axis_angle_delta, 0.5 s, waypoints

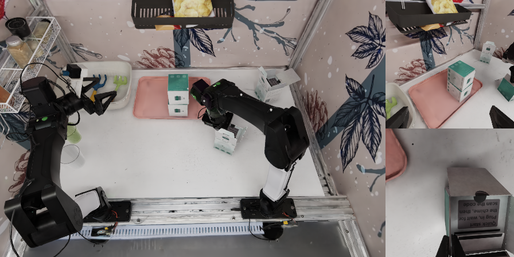R 296 -137 126, 17 -21 -96, -47 -88 11, 2. L 331 262 319, 71 -68 -18, -68 -73 2, 88. Camera -172 -15 867, 53 -2 -85, -2 -100 1

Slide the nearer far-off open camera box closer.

right position: 0.0 0.3 0.1; rotation: 0.40 -0.91 0.12 0.6; gripper: 3.4
left position: 0.0 0.0 0.0; rotation: -0.29 -0.19 -0.94 0.1; gripper: 8.9
